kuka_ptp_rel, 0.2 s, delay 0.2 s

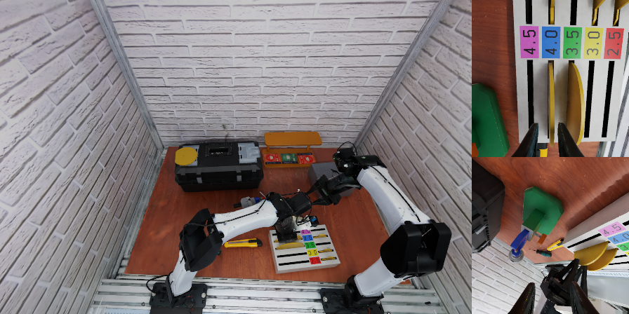R joints 5 95 88 -80 -36 51, 299 -180 207, -1 59 -81, -72 -56 -40, 34. L joints -61 114 96 -57 7 21, 193 -93 114, 1 -28 -96, -99 -13 2, 19. Camera -91 82 894, 65 3 -76, 3 -100 -2

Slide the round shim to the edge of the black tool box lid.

R: GRIP(34.8)
L: PTP_REL {A1 2.65, A2 -2.17, A3 -0.29, A4 -1.06, A5 -1.04, A6 -0.82}
L: GRIP(25.4)
